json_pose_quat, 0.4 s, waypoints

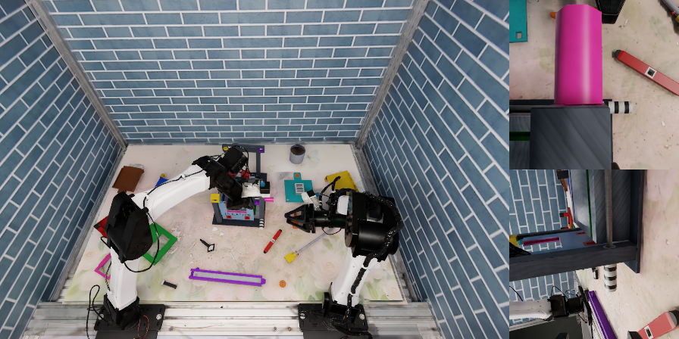R 297 -199 77, 16 95 -26, -6 -25 -97, 37. L 318 -61 135, -2 -51 -86, -100 7 -1, 10. Camera -120 -86 875, 63 1 -78, 0 -100 -2
{"right": {"position": [0.297, -0.199, 0.077], "rotation": [0.607, -0.790, 0.074, -0.045], "gripper": 0.037}, "left": {"position": [0.318, -0.061, 0.135], "rotation": [0.187, 0.656, -0.708, 0.184], "gripper": 0.010}}

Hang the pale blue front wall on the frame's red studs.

{"right": {"position": [0.297, -0.199, 0.078], "rotation": [0.606, -0.791, 0.074, -0.045], "gripper": 0.038}, "left": {"position": [0.325, -0.059, 0.133], "rotation": [0.190, 0.658, -0.706, 0.178], "gripper": 0.000}}
